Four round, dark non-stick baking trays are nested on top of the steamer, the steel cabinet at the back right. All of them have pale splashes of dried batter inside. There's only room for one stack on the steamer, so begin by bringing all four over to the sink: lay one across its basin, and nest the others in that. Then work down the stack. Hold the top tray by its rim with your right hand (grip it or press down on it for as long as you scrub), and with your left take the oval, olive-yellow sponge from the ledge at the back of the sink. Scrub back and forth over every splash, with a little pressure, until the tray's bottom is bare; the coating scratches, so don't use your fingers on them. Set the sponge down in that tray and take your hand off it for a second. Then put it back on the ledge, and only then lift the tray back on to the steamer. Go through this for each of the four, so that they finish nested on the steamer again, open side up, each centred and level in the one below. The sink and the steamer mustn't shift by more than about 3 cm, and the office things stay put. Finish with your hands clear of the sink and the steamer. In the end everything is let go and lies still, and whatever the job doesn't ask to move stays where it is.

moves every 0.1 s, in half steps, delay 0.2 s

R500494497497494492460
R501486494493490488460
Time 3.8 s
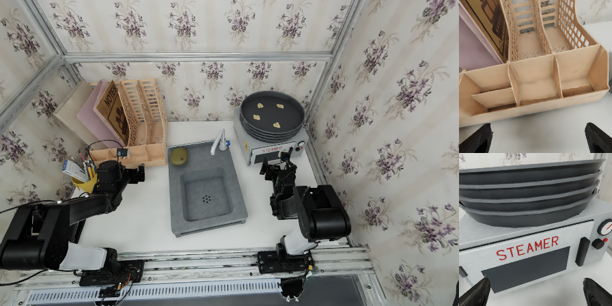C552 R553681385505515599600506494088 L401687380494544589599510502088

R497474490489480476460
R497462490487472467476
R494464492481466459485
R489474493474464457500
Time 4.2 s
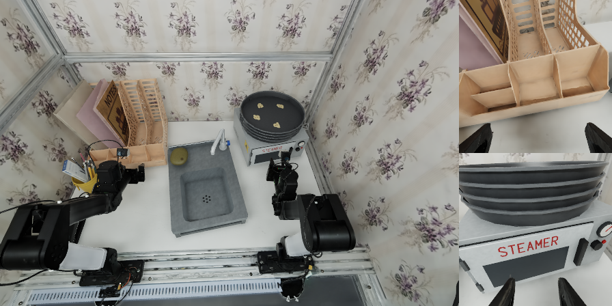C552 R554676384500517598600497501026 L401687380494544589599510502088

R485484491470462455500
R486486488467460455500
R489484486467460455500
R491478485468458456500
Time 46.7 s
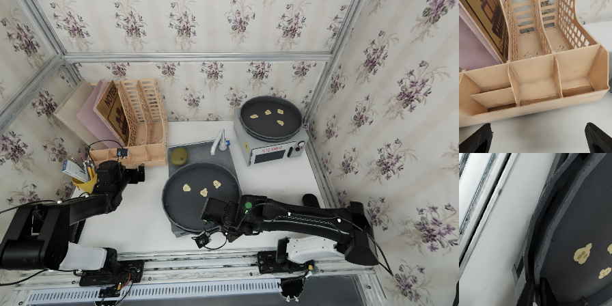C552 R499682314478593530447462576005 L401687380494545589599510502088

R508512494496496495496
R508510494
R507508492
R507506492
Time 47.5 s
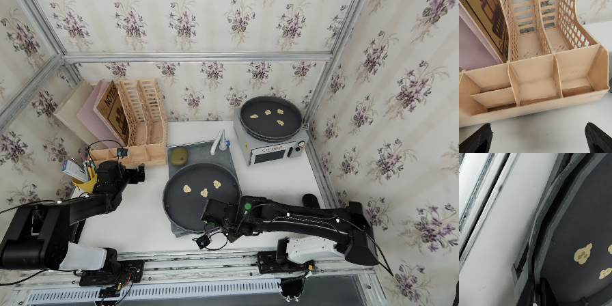C552 R500683315479593531445462575005 L401687380494545589599510502088

R504504492
R504504492
R502504493
R502504493
R502502493
R504502495
R504502495
R503502498
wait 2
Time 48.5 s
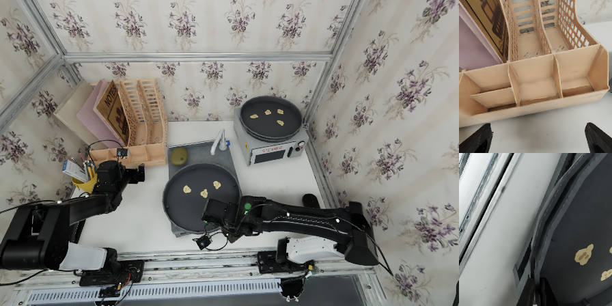C552 R500683314479593530445463575005 L401687380494545589599510502088

R502500499500500500520
R502500499502500499520
R502500503503502500516
R499494516510504500500
R498492517511504501500
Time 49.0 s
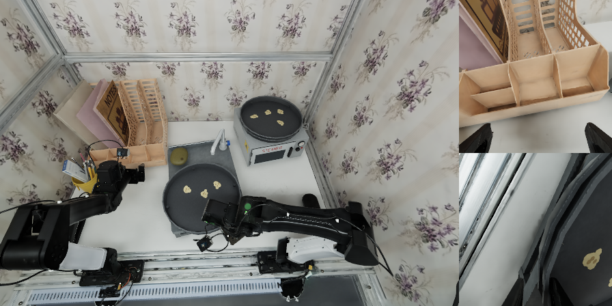C552 R501685312480595525444468576024 L401687380494545589599510502088

R498492517511504501500
R505470509510504503500
R509446498507504502500
R533420517505504504500
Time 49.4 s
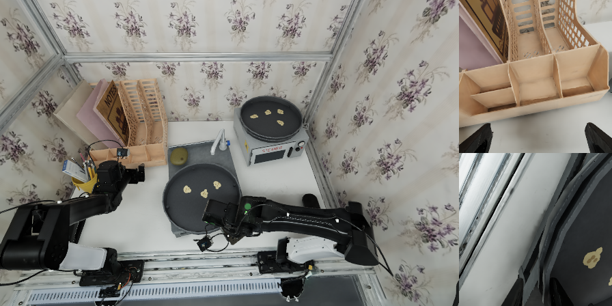C552 R501684313481594527444466576024 L401687380494545589599510502088

R553400539504506505500
R571414556504508502500
R573434555
R566452545499496493500
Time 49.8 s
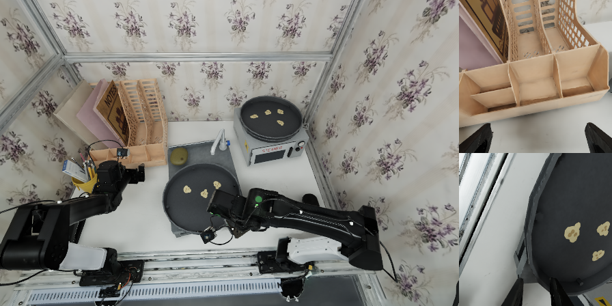C552 R509670320479592533453461579024 L401687380494545589599510502088

R540468525498490494500
R534464524499490498500
R536458530498490501500
R547448544500494503500
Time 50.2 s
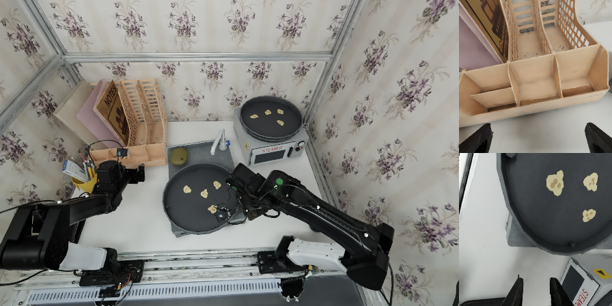C552 R517666327483593532454464581024 L401687380494545589599510502088

R532458531502492503500
R528464529501488502500
R531468534498488501500
R543458552498494501500
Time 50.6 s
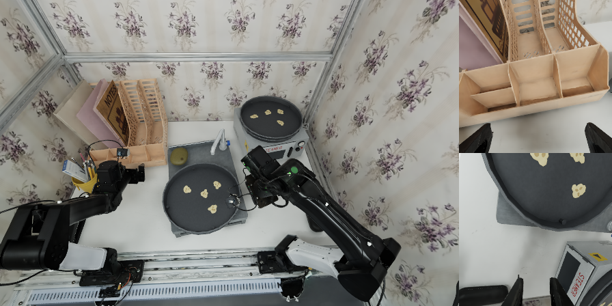C552 R524661333483593534457462582024 L401687380494545589599510502088

R527466538501490502500
R521476537501486502500
R526482543500488503500
R538478562500494503500
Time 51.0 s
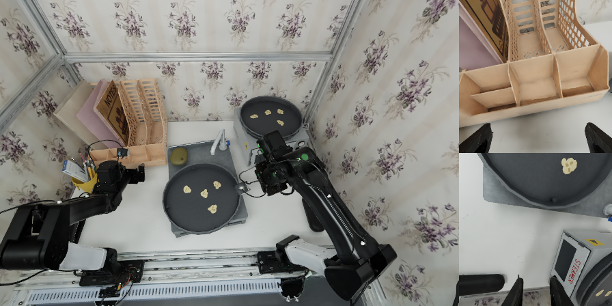C552 R532656341485593534460462583024 L401687380494545589599510502088

R522480548502492503500
R518484549502488503500
R521486557504490505500
R533484575505494504500
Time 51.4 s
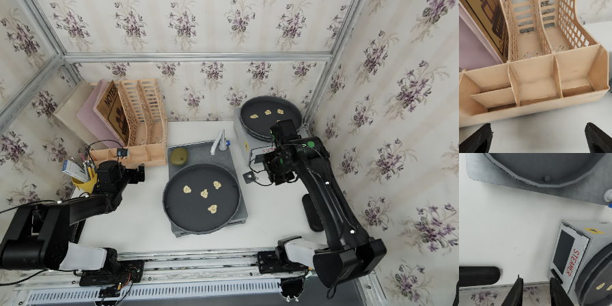C552 R538655349485593533462464585024 L401687380494545589599510502088

R523488558505494504500
R518488559508492504500
R523486566508494504500
R534484583508496504500
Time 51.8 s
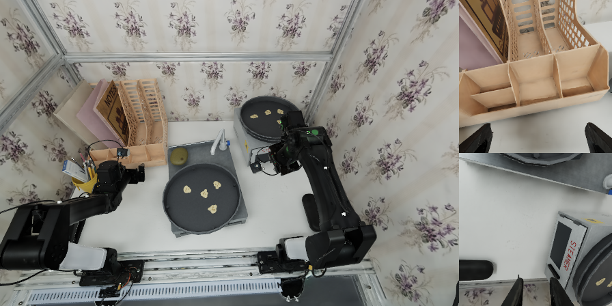C552 R544655358486593533463464586024 L401687380494545589599510502088

R524486567508496504500
R523488566508496504500
R524486567508496504500
R535484584508498504500
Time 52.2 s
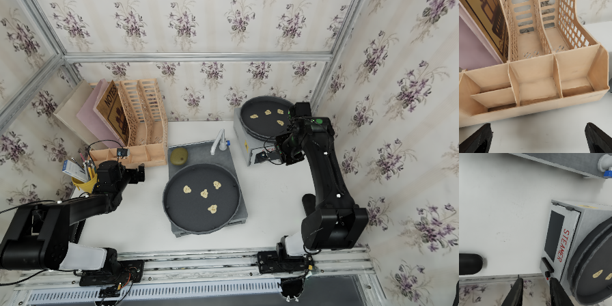C552 R550655367487593534466464587024 L401687380494545589599510502088

R528492565505498504500
R526494563505498504500
R528490565505498504500
R533488575505498504500
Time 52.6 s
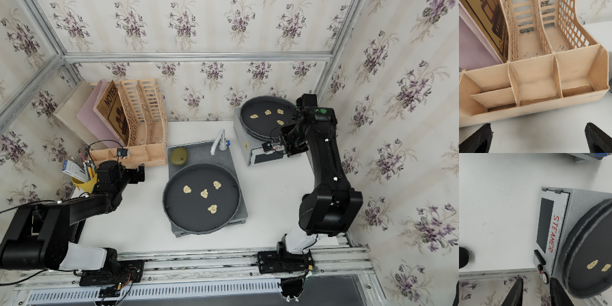C552 R556654378487593536468462587024 L401687380494545589599510502088

R528494559
R522500544501496504500
R515498536
R517496535501498504500
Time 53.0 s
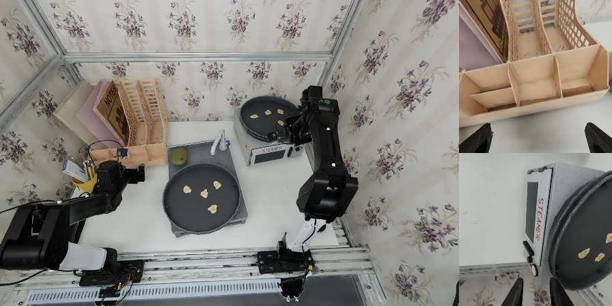C552 R561653387488592537470461587024 L401687380494545589599510502088

R516498533
R511502527
R507502522
R505502519
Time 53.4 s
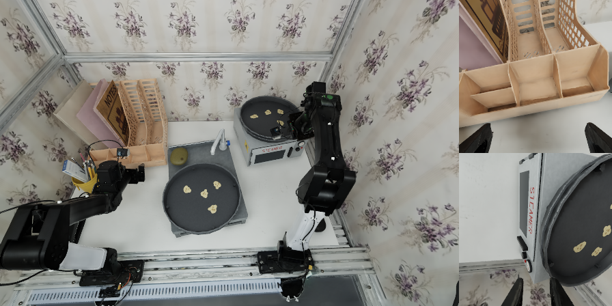C552 R564652392488591539471460587024 L401687380494545589599510502088

R505502516
R506502518500496503500
R506502518
R503504513
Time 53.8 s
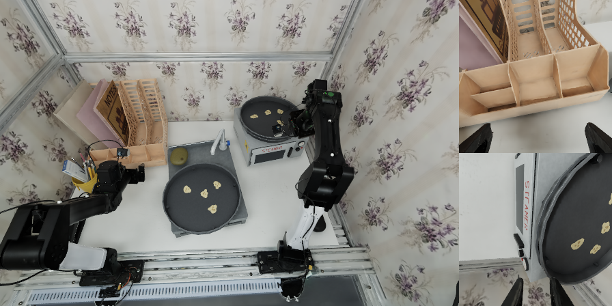C552 R566652395488591539472460587024 L401687380494545589599510502088

R500504510
R498504507
R496502505
R498502507
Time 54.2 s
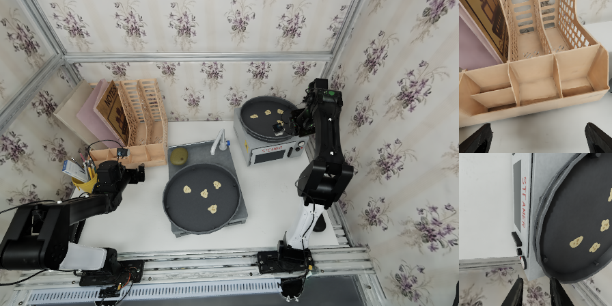C552 R566652396488591539472460587024 L401687380494545589599510502088

R496504505
R498504504
R498504501
hold
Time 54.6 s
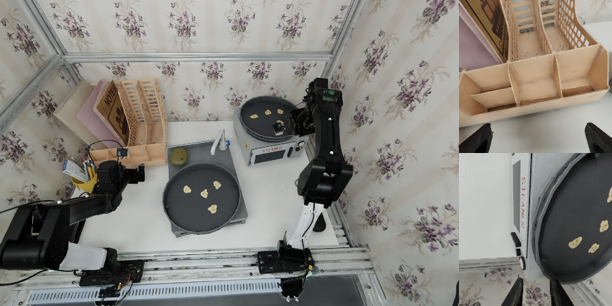C552 R566652396487591538471460587024 L401687380494545589599510502088

hold
hold
hold
hold
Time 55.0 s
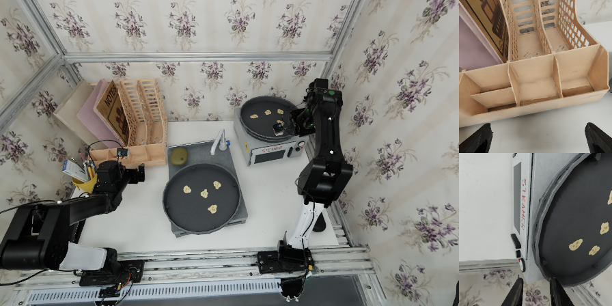C552 R566653396486591538470460586024 L401687380494545589599510502088

R502512509
R505524516500496500500
R506542528500492500500
R506552534501494502500
R504544525
R501524517
R501506512
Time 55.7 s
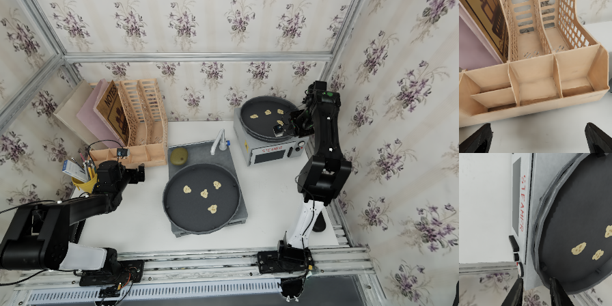C552 R567659400484592536469461586024 L401687380494545589599510502088

R500502510
R501504507
R501504504
R501504504
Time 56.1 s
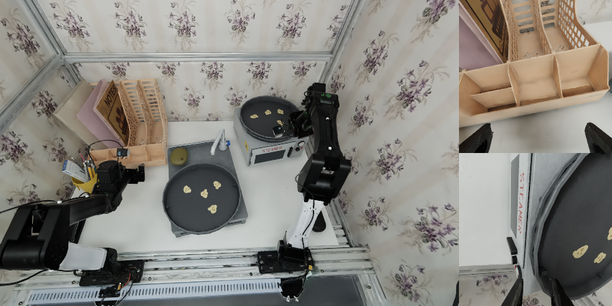C552 R567659400484591537468459586024 L401687380494545589599510502088

R500506500
hold
hold
hold
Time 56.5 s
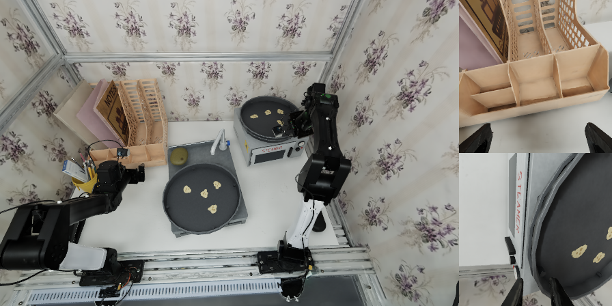C552 R567660401484591538468459586024 L401687380494545589599510502088

R500494500
R500496500
R489498496500508497500
R478502494500516497500
R465508491500528497500
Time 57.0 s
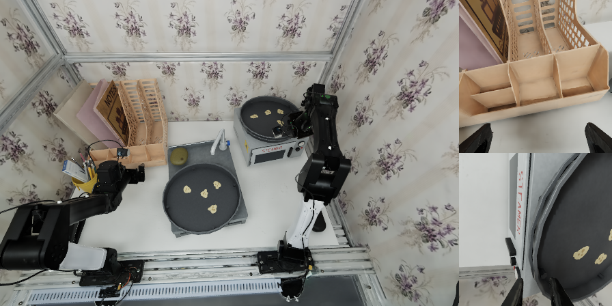C552 R567661401484591538468459586024 L401687380494545589599510502088

R459498493504534495500
R462488497508536494500
R481480502509530495500
R495488506509524495500
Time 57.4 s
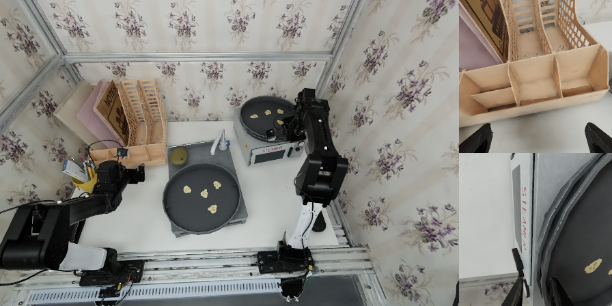C552 R560665399489593536478463590024 L401687380494545589599510502088

R502494509508518497500
R499500508506514495500
R496492505508510497500
R496490508508508497500
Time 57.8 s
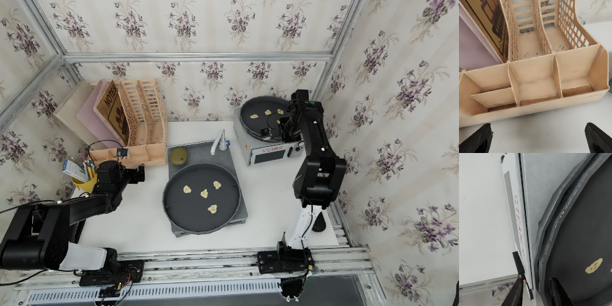C552 R560667400492593537484462591024 L401687380494545589599510502088

R498492507506506498500
R499494508506506498500
R498498507505504496500
R498498504503504498500
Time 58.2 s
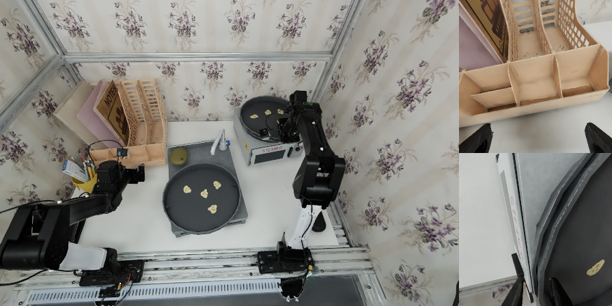C552 R559668401493592538485461591024 L401687380494545589599510502088

R497496502503504498500
R497494502503504498500
R497494502
R496492501
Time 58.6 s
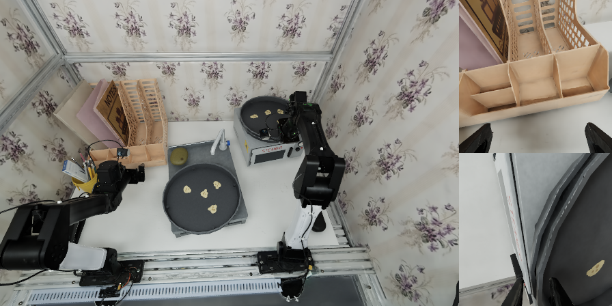C552 R559669401493592539485461591024 L401687380494545589599510502088

R497492500
R497494500
R500494500
R502492499
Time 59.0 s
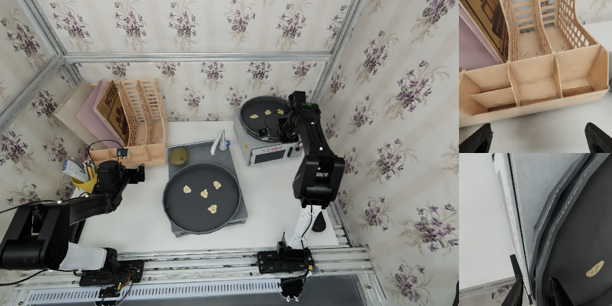C552 R559669401494592539486461591024 L401687380494545589599510502088

R502492499
R500492500
R500494500
hold
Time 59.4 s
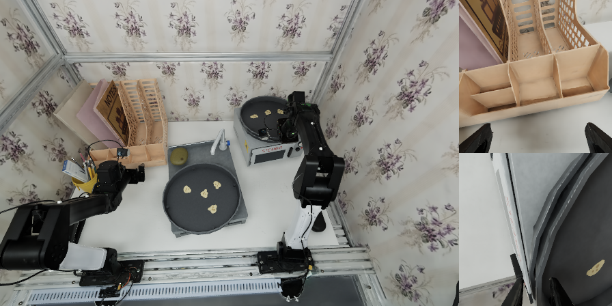C552 R559668401495592539487460591024 L401687380494545589599510502088

hold
hold
R500498500500500500476
R500498500500500500476
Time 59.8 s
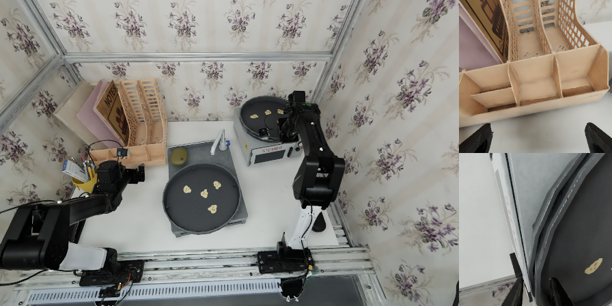C552 R559668401495592540487460591024 L401687380494545589599510502088

R500498500500500500491
hold
R500500500500500500496
R500500500500500500496
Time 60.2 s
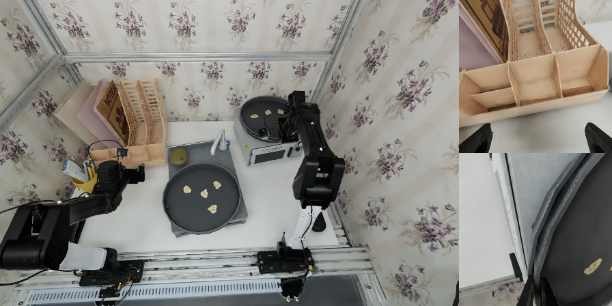C552 R559668401495592540486460591005 L401687380494545589599510502088

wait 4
R501492502
R502484503503500500496
R505472506
R506460511506500501496
R507440512511500501495
R507432512515500503495
R499410498519498505496
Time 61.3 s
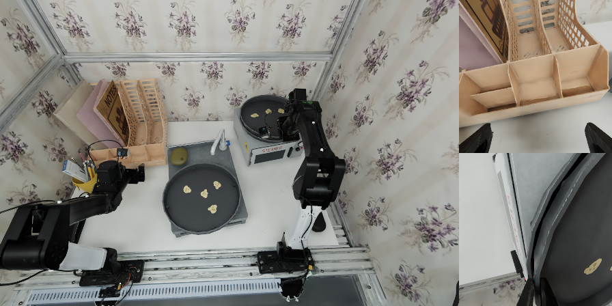C552 R559662401495591541486459590005 L401687380494545589599510502088

R489384489523494507495
R473398465522490506496
R458416446519488505495
R449446428512486503495
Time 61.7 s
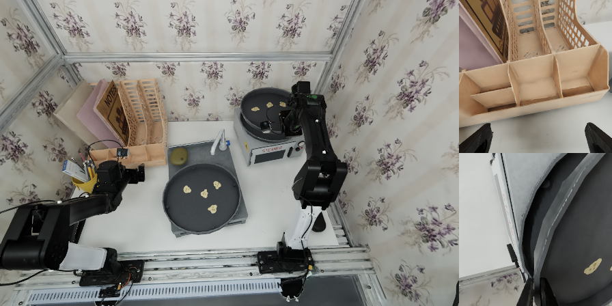C552 R558652399494589545486455588005 L401687380494545589599510502088

R454472447505486504495
R454490454502486503495
R457496455502488503495
R452496441504486502495
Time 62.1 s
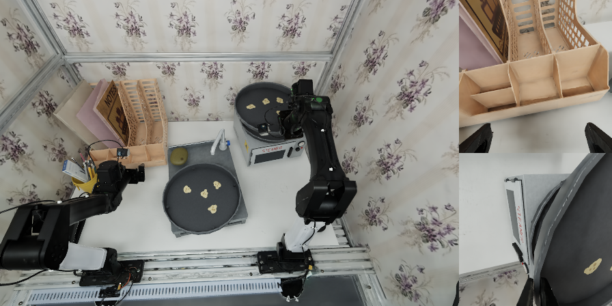C552 R552646388491588547481452586005 L401687380494545589599510502088

R458484456510490503495
R460478455512490503495
R460482455510492503495
R453490446507490502495
